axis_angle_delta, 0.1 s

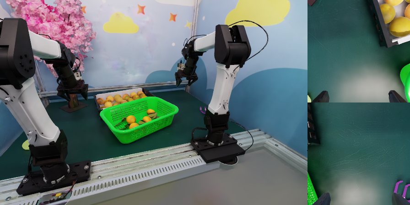R 359 -326 183, 42 0 -91, 0 -100 0, 74. L 314 272 172, 39 -6 -92, -13 -99 1, 75. Camera -402 90 432, 88 -26 -40, -28 -96 0

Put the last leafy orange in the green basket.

right position: 0.0 0.0 0.0; rotation: 0.00 -0.79 0.62 0.1; gripper: 7.5
left position: -0.6 0.5 1.1; rotation: -0.05 -0.70 0.72 2.4; gripper: 7.5
